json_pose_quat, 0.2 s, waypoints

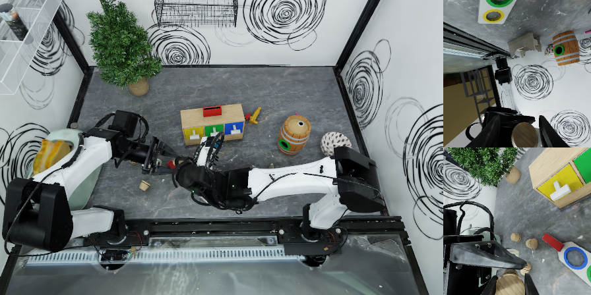R 162 93 188, 70 56 -45, 2 -65 -76, 29. L 163 107 171, -13 -93 -34, 96 -20 19, 41. Camera -199 -8 881, 51 -2 -86, -2 -100 1
{"right": {"position": [0.162, 0.093, 0.188], "rotation": [0.393, -0.838, 0.149, -0.347], "gripper": 0.029}, "left": {"position": [0.163, 0.107, 0.171], "rotation": [0.418, 0.668, 0.473, -0.394], "gripper": 0.041}}

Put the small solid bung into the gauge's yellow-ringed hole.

{"right": {"position": [0.163, 0.087, 0.183], "rotation": [0.379, -0.842, 0.151, -0.353], "gripper": 0.018}, "left": {"position": [0.165, 0.132, 0.184], "rotation": [0.418, 0.669, 0.469, -0.397], "gripper": 0.042}}
